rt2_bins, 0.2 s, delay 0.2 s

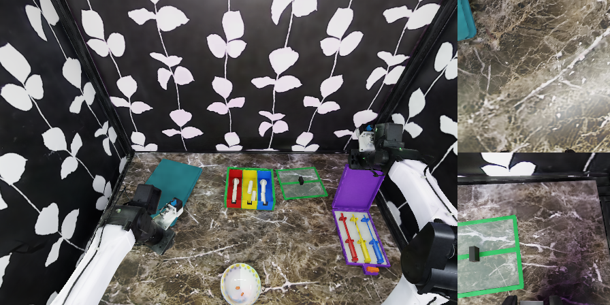R 493 -369 231, 68 -3 -73, -5 -100 -1, 23. L 227 263 153, 21 -13 -97, -49 -87 1, 36. Camera -60 57 836, 70 2 -72, 2 -100 -1

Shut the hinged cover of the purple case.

0 128 128 128 128 128 128 220 128 128 128 128 128 128 156
